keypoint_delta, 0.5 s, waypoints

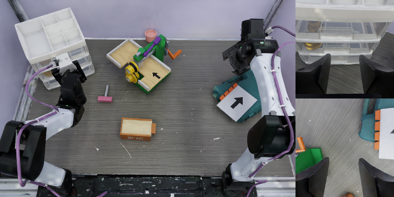R 320 743 569, 19 82 53, 56 35 -75, 50. L -308 791 577, -40 9 91, 91 -7 41, 48. Camera 980, 0 87 49, 100 0 0

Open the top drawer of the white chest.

R500500500500500500500500500 L479524524493509499487501490
